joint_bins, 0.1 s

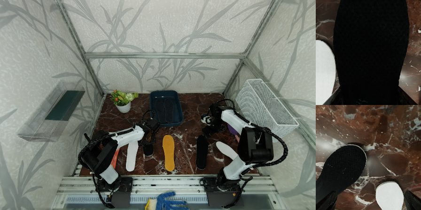R joints 2 96 67 -63 2 -24, 282 -302 83, -4 -4 -100, 44 -90 2, 92. L joints -39 93 54 -42 -10 -49, 247 131 50, 21 3 -98, 17 -99 1, 66. Camera -119 57 878, 64 0 -77, 0 -100 0

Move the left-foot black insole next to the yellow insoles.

120 126 122 129 132 117 253 121 124 125 126 128 125 140
